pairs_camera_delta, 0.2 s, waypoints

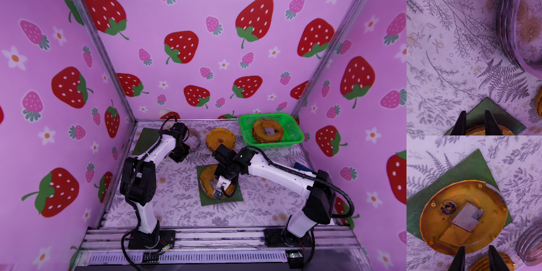R 81 212 783, -27 53 80, -88 -48 3, 25. L -113 125 909, 9 50 86, 60 -72 35, 20. Camera 874, 0 -64 -77

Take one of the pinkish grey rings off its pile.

R: position x=-8 y=-16 z=-11 rotation rx=+1.8 ry=-2.2 rz=+2.0 grip=+1 | L: position x=-14 y=-33 z=+27 rotation rx=+4.3 ry=-0.9 rz=-4.9 grip=+1
